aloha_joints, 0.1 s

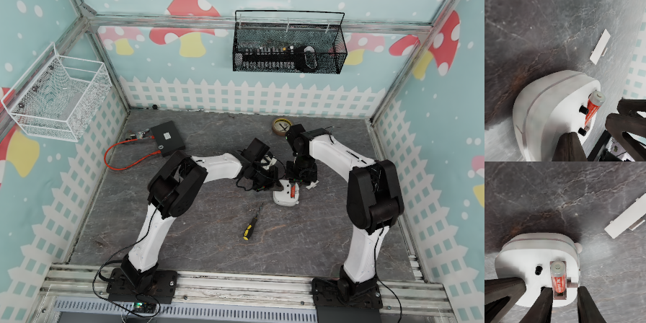R joints 22 112 85 -64 0 28, 338 -171 75, -1 -2 -100, -11 -99 2, 20. L joints -41 128 87 -15 38 -48, 332 -114 51, -6 -75 -65, -4 -65 76, 2. Camera -130 19 875, 57 1 -82, 5 -100 2
[-0.717, 2.232, 1.521, -0.261, 0.661, -0.840, 0.03, 0.383, 1.955, 1.484, -1.109, 0.008, 0.480, 0.22]

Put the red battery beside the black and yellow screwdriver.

[-0.720, 2.255, 1.498, -0.301, 0.625, -0.841, 0.04, 0.383, 1.951, 1.483, -1.104, -0.007, 0.473, 0.21]
